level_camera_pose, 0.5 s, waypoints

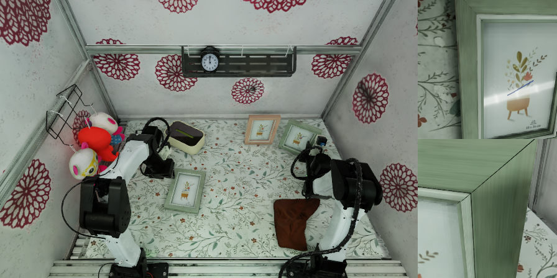R 459 775 613, 26 8 96, 97 1 -26, 27. L -172 776 453, 25 97 6, 96 -24 -14, 44. Camera 886, 0 77 64, 100 1 0
R615694403526508596597501474027 L457694363525597506596476486044

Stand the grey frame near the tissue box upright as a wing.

R615694403526508596597500474044
